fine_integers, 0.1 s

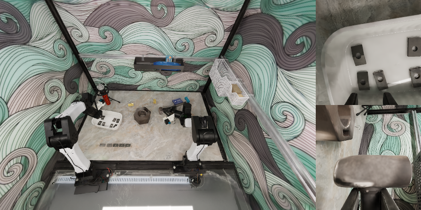R 382 -196 156, 55 81 -19, 16 12 98, 20. L 418 320 99, 28 -7 -96, -45 -89 -7, 30. Camera -146 -61 882, 62 -10 -77, -12 -99 3
38212,-19639,15550,7084,20747,17503,2002,41787,31985,9924,30160,-7377,4577,3039

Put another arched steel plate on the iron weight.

38211,-19638,15568,7063,20739,17503,0,43758,32871,7639,30891,-5516,4716,2936
